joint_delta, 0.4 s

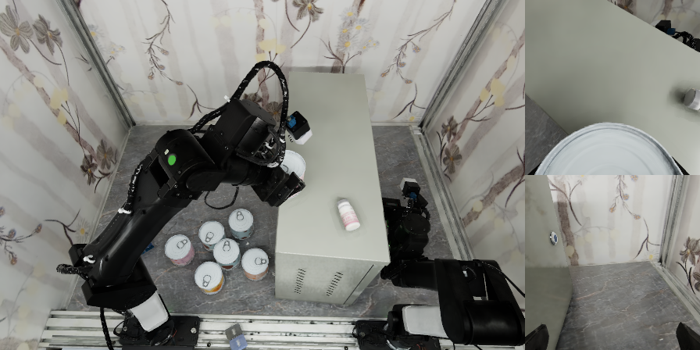R joints -1 79 9 67 7 2, 355 -327 164, 99 -12 -8, -12 -99 -3, 94. L joints -53 97 135 -82 4 1, 230 -12 421, 39 -59 -70, -83 -55 0, 74. Camera -118 14 926, 56 3 -83, 3 -100 -2

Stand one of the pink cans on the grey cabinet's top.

L474609613492476478484
